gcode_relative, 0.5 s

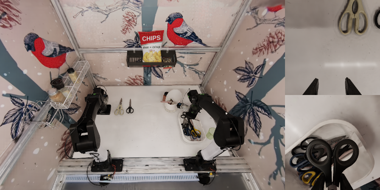R 299 -288 110, 6 -5 -100, 80 -59 8, 21. L 319 342 137, 20 0 -98, -1 -100 0, 37. Camera -148 70 883, 65 0 -76, -1 -100 0

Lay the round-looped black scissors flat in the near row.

T1 G91 G1 X-24.2 Y38.7 Z-1.4 A-0.2 B2.2 C19.5 S0.0
T2 G91 G1 X0.1 Y0.4 Z0.3 A0.2 B-0.1 C0.0 S37.9
